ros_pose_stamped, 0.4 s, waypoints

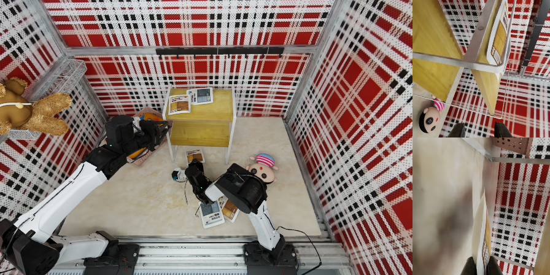R 399 -3 56, 94 15 -32, 31 8 95, 7. L 365 94 352, 77 -56 -30, 25 -17 95, 25. Camera -117 -64 881, 63 0 -77, 0 -100 -1
right_pose: {position: {x: 0.3987, y: -0.0030, z: 0.0559}, orientation: {x: 0.519, y: 0.623, z: 0.439, w: 0.387}}
right_gripper: {position: 0.0067}
left_pose: {position: {x: 0.3653, y: 0.0938, z: 0.3519}, orientation: {x: 0.717, y: 0.369, z: 0.265, w: 0.529}}
left_gripper: {position: 0.0250}

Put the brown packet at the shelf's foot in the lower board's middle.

right_pose: {position: {x: 0.2924, y: -0.0195, z: 0.1709}, orientation: {x: 0.571, y: 0.605, z: 0.395, w: 0.391}}
right_gripper: {position: 0.0000}
left_pose: {position: {x: 0.3654, y: 0.0940, z: 0.3519}, orientation: {x: 0.717, y: 0.369, z: 0.265, w: 0.529}}
left_gripper: {position: 0.0258}
